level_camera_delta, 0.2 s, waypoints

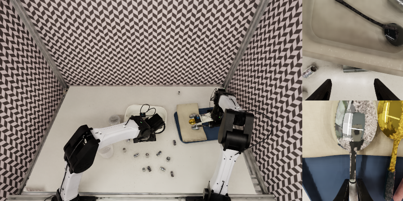R 339 849 507, -1 100 -2, -10 2 100, 11. L -51 826 426, -6 92 38, 99 2 10, 64. Camera 877, -1 77 64, 100 1 0

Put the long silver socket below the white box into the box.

R501498501501500499489 L500496501501500500501
